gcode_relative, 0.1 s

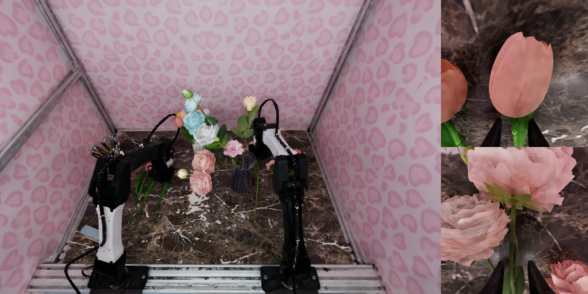R 506 -241 46, 17 0 -99, 4 -100 0, 27. L 390 206 13, -4 2 -100, -16 -99 -1, 28. Camera -125 -67 885, 65 1 -76, 0 -100 -1

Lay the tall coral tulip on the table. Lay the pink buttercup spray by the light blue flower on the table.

T1 G91 G1 X0.0 Y0.0 Z0.0 A0.0 B0.0 C0.0 S28.4
T2 G91 G1 X0.1 Y-0.4 Z-0.2 A0.2 B0.0 C-0.1 S28.5
